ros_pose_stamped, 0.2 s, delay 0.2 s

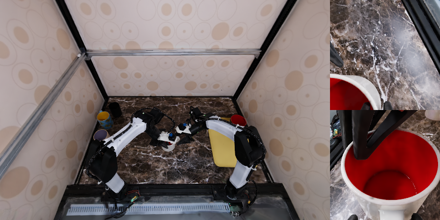R 254 -13 147, -31 83 -46, 94 33 -5, 49. L 205 50 172, -27 -58 -77, -91 41 0, 10. Camera -123 69 885, 63 -1 -77, -1 -100 1
right_pose: {position: {x: 0.2540, y: -0.0126, z: 0.1470}, orientation: {x: -0.503, y: -0.689, z: -0.286, w: 0.436}}
right_gripper: {position: 0.0494}
left_pose: {position: {x: 0.2050, y: 0.0500, z: 0.1719}, orientation: {x: 0.509, y: -0.791, z: 0.182, w: 0.286}}
left_gripper: {position: 0.0104}

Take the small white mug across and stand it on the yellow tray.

right_pose: {position: {x: 0.2594, y: -0.0119, z: 0.1468}, orientation: {x: -0.505, y: -0.697, z: -0.292, w: 0.416}}
right_gripper: {position: 0.0072}
left_pose: {position: {x: 0.2049, y: 0.0504, z: 0.1715}, orientation: {x: 0.511, y: -0.791, z: 0.181, w: 0.285}}
left_gripper: {position: 0.0000}
